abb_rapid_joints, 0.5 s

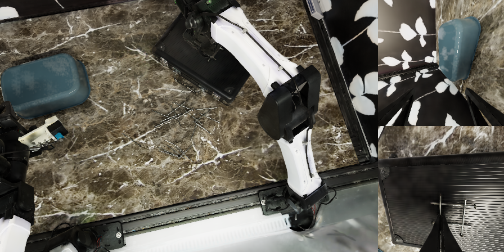R joints 22 137 128 -70 10 69, 488 -134 81, 25 -9 -96, -73 -68 -13, 2. L joints 15 61 28 7 7 95, 341 371 155, 89 10 -45, -44 -4 -90, 92. Camera 126 -9 747, 19 -5 -98, -20 -98 1
T_ROB_R: MoveAbsJ [22.2,136.7,128.4,-69.5,10.3,69.2], vmax, fine, tool0;
T_ROB_R: g_MoveTo 1.8;
T_ROB_L: MoveAbsJ [15.4,61.2,28.0,7.3,7.3,94.5], vmax, fine, tool0;
T_ROB_L: g_MoveTo 91.8;

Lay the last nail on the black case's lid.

T_ROB_R: MoveAbsJ [22.1,136.6,128.0,-69.2,10.2,68.6], vmax, fine, tool0;
T_ROB_R: g_MoveTo 27.9;
T_ROB_L: g_MoveTo 92.0;
